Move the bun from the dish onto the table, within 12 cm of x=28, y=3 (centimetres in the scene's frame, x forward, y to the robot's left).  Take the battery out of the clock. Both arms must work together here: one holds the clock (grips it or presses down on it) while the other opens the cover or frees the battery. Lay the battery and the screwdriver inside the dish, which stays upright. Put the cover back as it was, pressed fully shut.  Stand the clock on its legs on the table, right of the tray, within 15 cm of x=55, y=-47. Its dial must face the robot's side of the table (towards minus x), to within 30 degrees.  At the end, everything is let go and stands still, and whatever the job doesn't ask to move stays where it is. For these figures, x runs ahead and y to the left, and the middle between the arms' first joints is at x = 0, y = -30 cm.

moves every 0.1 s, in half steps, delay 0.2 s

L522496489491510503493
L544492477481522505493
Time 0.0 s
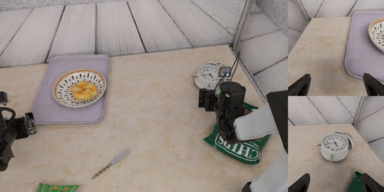C549 R562655391511536593599492491089 L393659363474548584596507526088

L560484467475530506489
L572480465470536507493
L575488463467538507489
L573498459462538508492
L572502453460538508489
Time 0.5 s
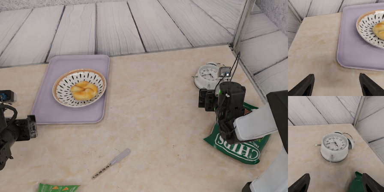C549 R562655391511536593599492491089 L399656359481554582598512515075

L573502451460538508493
L573498451460538508489
L573496449460538508492
L574500443462536508491
L574502439463536506495
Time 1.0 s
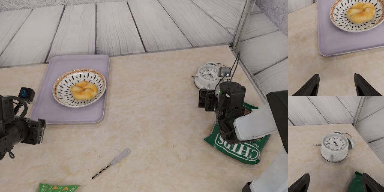C549 R562655391511536593599492491089 L414653352498571570598517486056

L575508433463536506493
L575510433465534507500
L553508446473524506500
L553510446473524506500
L555510446472524508500
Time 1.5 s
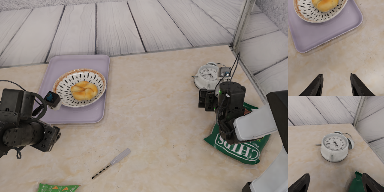C549 R562655391511536593599492491089 L428653344508583555591516463045

L545506457477520506500
L550510453475522506493
L551514447472522508493
L541510458477518506500
L546508455477518506495
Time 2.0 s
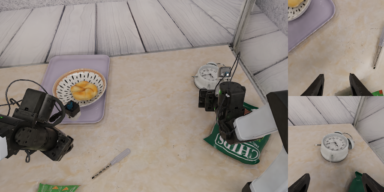C549 R562655391511536593599492491089 L441655335514591540582512444040

L541506458477514504495
L543506456477514504500
L532506467481510503500
L523506469483508503500
L520504473483506503500
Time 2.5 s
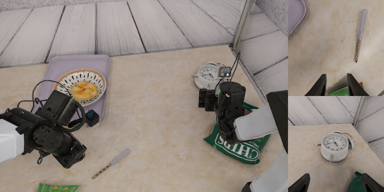C549 R562655391511536593599492491089 L451657329515595527573508432034

L524502473484508501500
L522502475486506502500
L518502477488504502500
L516502476488504502500
L516500478488504502500
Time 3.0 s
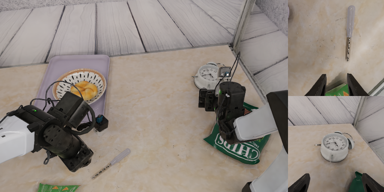C549 R562655391511536593599492491089 L455658325515597520568504427034

L515500480488504500500
L513500482488502500500
L507500483490500500500
L502500486492500501500
L502500488494498501500
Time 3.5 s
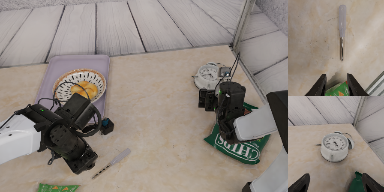C549 R562655391511536593599492491089 L458658323515598516565502424034

L502498490494498501500
L502498490494498501500
L500500490494498501500
L500500490494498501500
L500498490494498501500
L500498490494498501500
L500500490494498501500
L502500490494498501500
L502498490494498501500
L499498492
L499498492
L499498492
L499500492
L499500492
L501500492
L501500492
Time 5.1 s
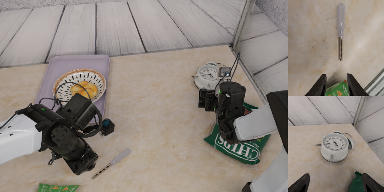C549 R562655391511536593599492491089 L458658323515598515565501424034

L501500494
L501500494
L501498494
L501498494
L501498494
L501500494
L501500494
L501500494
L501500494
L514518502493500507500
L525538508488500512500
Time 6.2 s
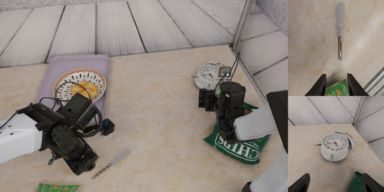C549 R562655391511536593599492491089 L458658322515598514566501425034

L534554515483500518500
L531558519485498520500
L529552523489498519500
L523546522491498519500
L512532516496498514500
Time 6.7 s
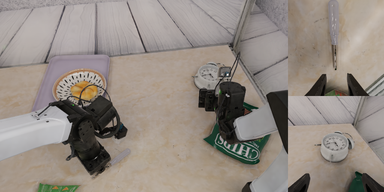C549 R562655391511536593599492491089 L465667324507600502565497424034

L500530510498498510500
L493530503501498508500
L491524503501498506500
L489528502501498506500
L488530498501498506500
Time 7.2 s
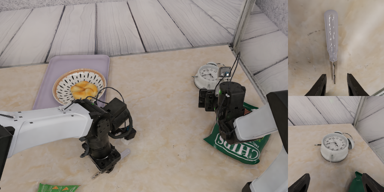C549 R562655391511536593599492491089 L469673326503600499565497424034

L486532498501500506500
L485536494499500508500
L485534494499500508500
L485528496499500508500
L485526494499500508500
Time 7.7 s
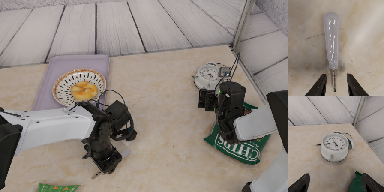C549 R562655391511536593599492491089 L469676327503600499566498425034

L483528493499500506500
L483524493499500508500
L481522491499500508500
L483516493499500508500
L483514493499500506500
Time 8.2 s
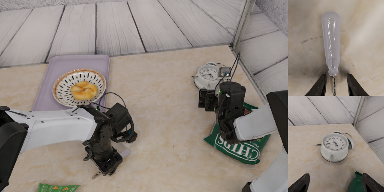C549 R562655391511536593599492491089 L470678327503600499566498425034

L483514493499500508466
L483514491499500508466
L483514491499500508487
L483514491499500508500
L483514491499500508500
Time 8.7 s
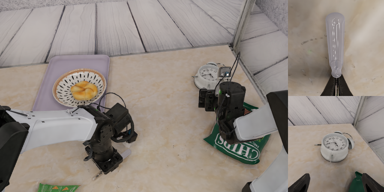C549 R562655391511536593599492491089 L470679327503600499566498425004

L483514491499500508500
L483514491499500508497
L483514491499500508497
L483512491499500506497
L483512491499500506497
L483512491499500506497
L483512491497500508497
L483512491497500508497
L483512491497500508497
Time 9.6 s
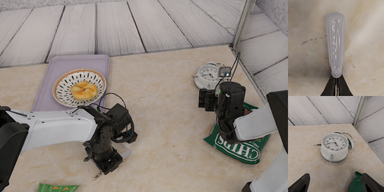C549 R562655391511536593599492491089 L470679327503600500566498425004

L485496494497500508497
L486482496497500508497
L488468498497502508497
L492456501499504506497
L497458506500516502497
L500462510502526498497
L502468512502540498497
L502472514503550496497
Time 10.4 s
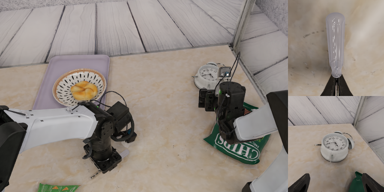C549 R562655391511536593599492491089 L468676327498600497564499423004

L503474519505556497497
L503478519505558495497
L501480520503558496497
L503482521503558496497
L502482523503558496497
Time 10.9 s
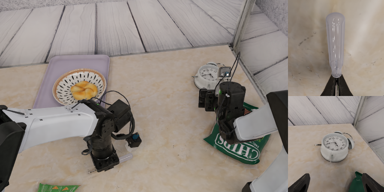C549 R562655391511536593599492491089 L468675327498600497543498410004

L501486522503558496497
L497490520501558496497
L497490520501558496497
L499490520501558496497
L501490520501558496497
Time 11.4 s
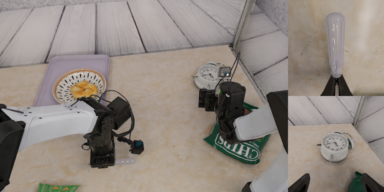C549 R562655391511536593599492491089 L468674329498600498507499400004

L501490520501558496497
L501490520501558496497
L501488520501558496497
L501488520501558496497
L501488520500558498497
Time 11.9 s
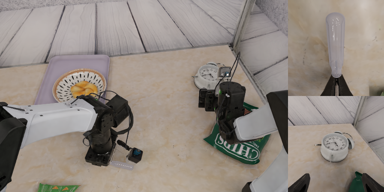C549 R562655391511536593599492491089 L468674331498600498477498403004

L499490520500558498497
L497490518500560498497
L496490515498558498497
L497490518498558498497
L499490518498558498497
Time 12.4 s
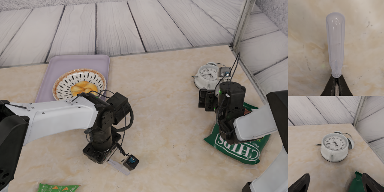C549 R562655391511536593599492491089 L468674333498600499446498416004

L498492516498558498497
L496492514498556498497
L496496512498548498497
L498500512498542498497
L500504512499528496497
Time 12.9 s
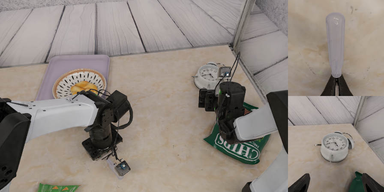C549 R562655391511536593599492491089 L467675335498600499420498440004

L500508512501518496497
L500506510501512496497
L499510508499508496497
L497514504
L496518501
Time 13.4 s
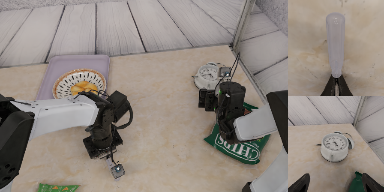C549 R562655391511536593599492491089 L468676337498600500412498452004

L496512499
L496506499
L496504499
L496504499
L496502499
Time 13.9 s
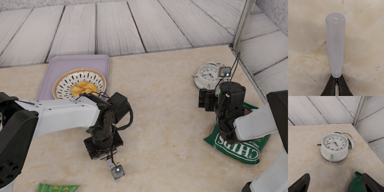C549 R562655391511536593599492491089 L468678337498600500412498453004

L496502499
L496502499
L496502499
L496502499
L496502497
L496502497
L499502496
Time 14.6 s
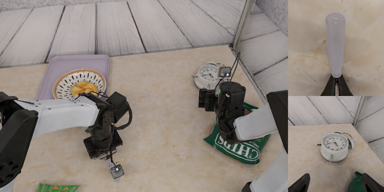C549 R562655391511536593599492491089 L467678337499600499411499454004

L499502496
L499500496
L499502496
L499500496
L499500496
L499500496
L499500496
L499500496
L499500496
L499500496
L499502496
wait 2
R506492513498510510491 L498500498500500502514
R512482526497520520491 L498500498500500502506
R518472539498530528487 L498500498500500500508
R523466544499536534491
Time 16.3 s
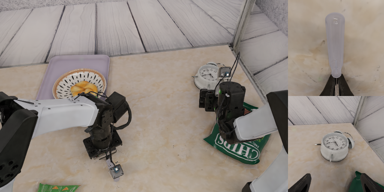C549 R562655391511536593599492491085 L467679337500600499411499454006

R526474539494538536487 L502498500500500500510
R529484535492540537491 L503496505502500500508
R529490533490540537487 L505480505502500498506
R532492531490542537491 L509464507
R532492529488542537487 L509448509503498496500
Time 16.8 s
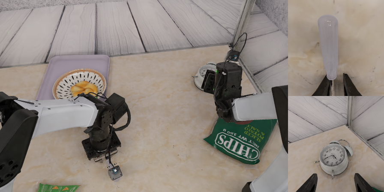C549 R564647401521539590595513473062 L466679336498600497411497454021

R534492530490542535491 L508432513503496494500
R532498525490542535489 L500426528504484490507
R533504523488544535493 L490426539502472486507
R531510521488544535494 L480428549501462482510
R529512519490544535500 L477430553499456478507
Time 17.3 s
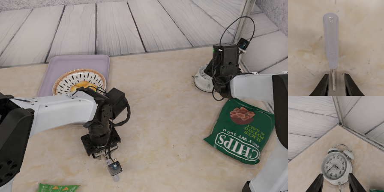C549 R568643409530548583582531452042 L465674338498600496413496451027

R530516515490542535500 L479432553498452477511
R530522513490542535500 L482436552498452475507
R530522515490542535500 L486440550496452477510
R528522515490544535500 L484446548494452477507
R524522514490542535495 L484450548492450476511
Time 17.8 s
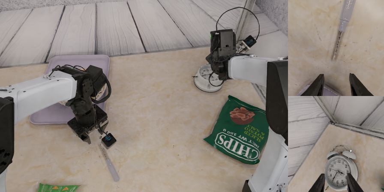C549 R571644415535558573561545434038 L458665349510599496429504429043

R524524512490542535495 L484456550492450476507
R523526510490542535495 L482462552491450478510
R520526511490540535500 L481464556492452476507
R519526511490540535500 L478472561492452476508
R517526511490538537500 L476478565492454476505
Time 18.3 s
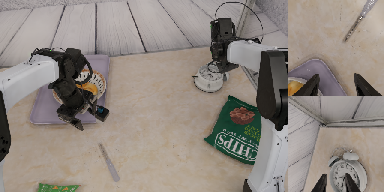C549 R575646420538567564535553423033 L452659358521598498452508413058

R517528509488538537500 L473484569491454478507
R517530507488538537500 L473486571493456479505
R517530507488538537495 L473486571494456477507
R515530506486538536495 L472484573496454477505
R513530506486538536495 L472484573496454477507
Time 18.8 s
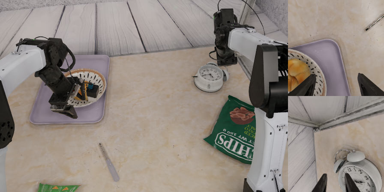C549 R578649427535577553502556417030 L443658373532595501482507402071

R514530504486538536500 L472484575496454477505
R512534500484538536500 L474484575494454477507
R512534498484536536500 L474484573494456477505
R508530489486528526500 L486484550495468481500
R506534485485520520500 L490484539495472483505
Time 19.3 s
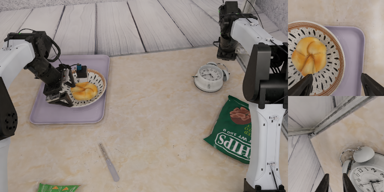C549 R581651433528585545472552419025 L434659387540591508510505401082

R504534486486514514500 L493484533495474483505
R505530497488512512500 L494484540499476484500
R507530497488510510500 L492486535498476486500
R506524491489508506500 L496488524498482488500
R506526489489506504500 L502486514499488492500
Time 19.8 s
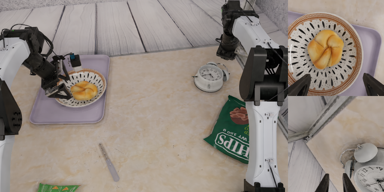C549 R581654435522589541458546422025 L429659395544589513526501404088

R506526491489504502500 L509484509501494492500
R507528497492504501500 L509482507501496492500
R508530499492504501500 L508482511503496492500
R509530497492504501500 L508484511503496494500
R510526500492502501500 L509488509503496494500
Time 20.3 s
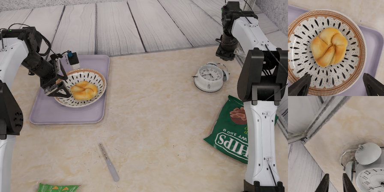C549 R582656437521590539456545422025 L428659397545588513531498405088

R509520495492502501500 L509488509505498495500
R509516491492502501500 L509488509505498495500
R506514487492502499500 L507488509505498495500
R506514487492502499500 L508484511507498495500
R506514487492502499500 L508484511507498495500
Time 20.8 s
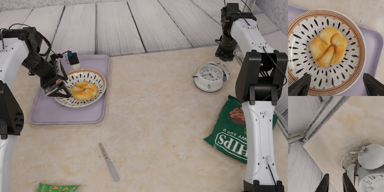C549 R582659438521590539455544422025 L428660396545588512531497405088

R506514487492502499500 L508482511507498495500
R506514487492502499500 L508478513507498495500
R506514487492502499500 L508476513509498495500
R506512487492502499500 L508476513509498495500
R506512491494502499500 L508478513507498495500
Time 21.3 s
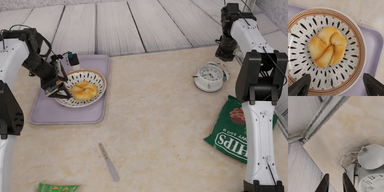C549 R582659438521590538455544422025 L428660396545588512531496405088

R505508493 L508476513507498495500
R505504497 L508476513509498495500
R505504497 L508482511507498495500
R505504497 L508486511505498495500
R505504497 L508478513507498495500
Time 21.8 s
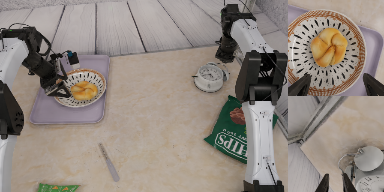C549 R582660437521591536455542421025 L428660396545588512531497405088

R505504497 L508478513507498495500
R505504497 L506482511507498495500
R505504497 L508486511505498495500
R505504497 L508486511505498495500
R505504497 L508484511505498495500
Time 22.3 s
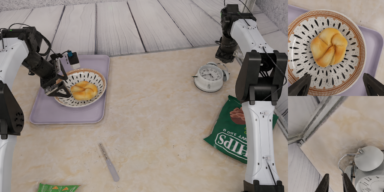C549 R582660437521591536455542421025 L428659396545588512531497405088

R505504497 L508484511507498495500
R504502499 L508486511505498495500
L508488511505498495500
L508484511507498495500
L506484511507498495500
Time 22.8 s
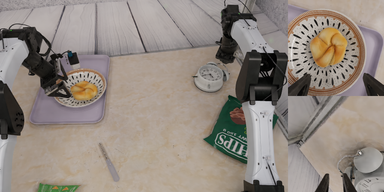C549 R582661437521591536455541421025 L428659396545588512531497405088

L508484511507498495500
L508478513507498495500
L508476513509498495500
L508476513509498495500
L508480513507498495500
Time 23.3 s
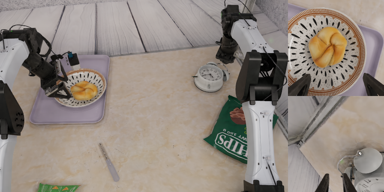C549 R583661436521591535455541421025 L428660396546588512531496405088

R500496502 L508478513507498495500
R500496502 L508476513509498495500
R500496502 L508480511507498495500
R500496502 L506484511507498495500
R500496502 L508480511507498495500
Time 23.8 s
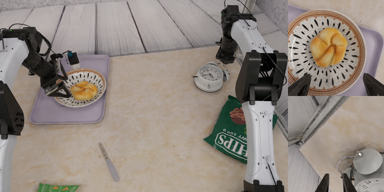C549 R583661436522591535455541421025 L428660396545588512531497405088

L508480511507498495500
L508478513507498495500
L508478513507498495500
L506478513507498495500
L506484511507498495500
L509486509505498495500
L507486509505498495500
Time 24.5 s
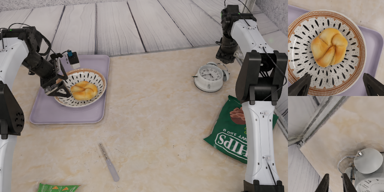C549 R583661437522591535455542421025 L428659397545588513531497405088

L508482511507498495500
L506482511507498495500
R502510502 L509492518507496493500
R503522505 L514504525507496493500
R503522505 L512500524509496493500
R506532503 L514506527509496493500
